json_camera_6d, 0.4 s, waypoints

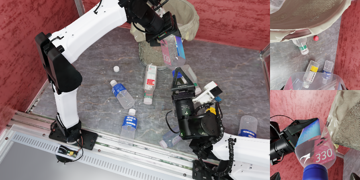R 146 -45 536, -10 -95 31, 25 27 93, 83. L 133 -187 589, 68 24 69, 73 -29 -62, 58. Camera 701, 0 -52 -85
{"right": {"position": [0.146, -0.045, 0.536], "rotation": [0.965, -0.165, -0.206, 0.245, 0.275, 0.930], "gripper": 0.083}, "left": {"position": [0.133, -0.187, 0.589], "rotation": [-0.049, -0.928, 0.369, 0.731, -0.285, -0.620], "gripper": 0.058}}

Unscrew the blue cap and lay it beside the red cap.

{"right": {"position": [0.144, -0.046, 0.537], "rotation": [0.963, -0.169, -0.208, 0.249, 0.278, 0.928], "gripper": 0.079}, "left": {"position": [0.134, -0.187, 0.589], "rotation": [-0.049, -0.928, 0.368, 0.730, -0.285, -0.621], "gripper": 0.032}}
